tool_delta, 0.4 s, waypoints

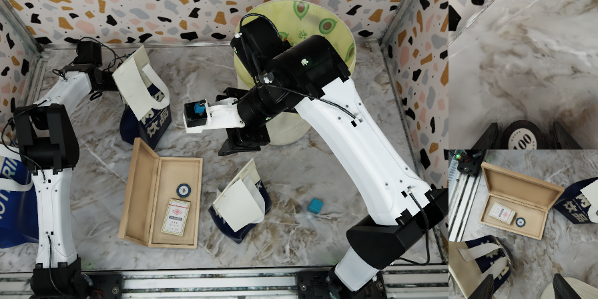R -11 540 274, -56 83 -6, -23 -8 97, 58. L -243 831 609, 76 56 34, 40 1 -92, 52. Camera 843, -1 91 42, 100 1 0

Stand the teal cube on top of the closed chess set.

R461471454486495517501 L485500494502494499499
